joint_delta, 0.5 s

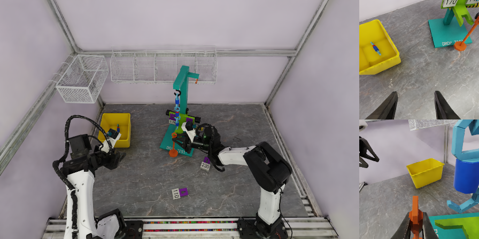R joints 34 112 55 49 -38 5, 361 67 165, 29 95 -10, 94 -31 -17, 16. L joints 22 57 53 -51 32 39, 265 315 204, 64 -31 -70, -45 -89 -2, 53. Camera -102 56 877, 63 -1 -77, -1 -100 1

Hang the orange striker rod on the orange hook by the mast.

R501489495505502503484 L500500500500500500499
